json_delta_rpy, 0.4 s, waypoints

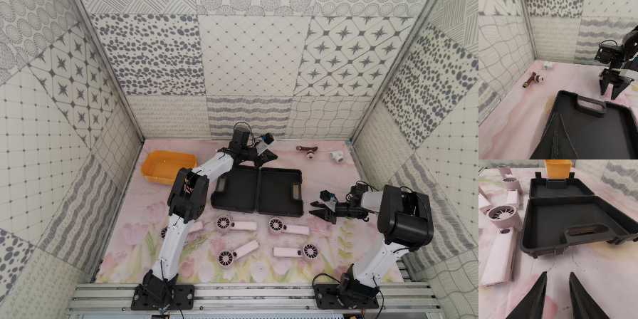R 312 -261 38, 31 80 -51, 94 -33 5, 30. L 489 -98 162, 13 -94 -32, -99 -14 1, 0. Camera -120 62 886, 64 -1 -77, -1 -100 1

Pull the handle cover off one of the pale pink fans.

{"right": {"position": {"x": -9.4, "y": 2.5, "z": 20.1}, "rotation": {"roll": 3.0, "pitch": 2.0, "yaw": 0.0}}, "left": {"position": {"x": 0.0, "y": 0.0, "z": -0.2}, "rotation": {"roll": 0.0, "pitch": -0.1, "yaw": 0.0}}}
